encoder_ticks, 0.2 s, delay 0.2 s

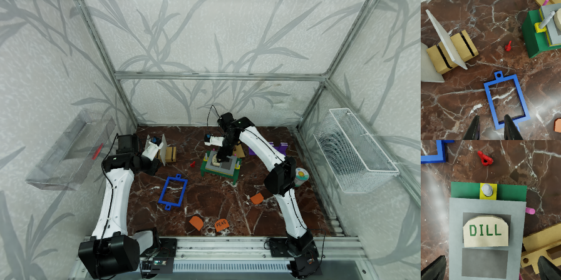R joints 34 134 139 -80 -12 -42, 396 3 163, 8 31 -95, 97 -23 1, 93. L joints 11 69 70 -61 19 31, 288 294 232, 51 -25 -82, -44 -90 0, 25. Camera -115 62 886, 64 -1 -77, 0 -100 1
2435,3577,3629,1133,1913,1570,93,2177,2835,2846,1354,2264,2397,25

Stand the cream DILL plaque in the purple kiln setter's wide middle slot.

2442,3578,3618,1150,1904,1579,95,2177,2835,2846,1354,2264,2397,25
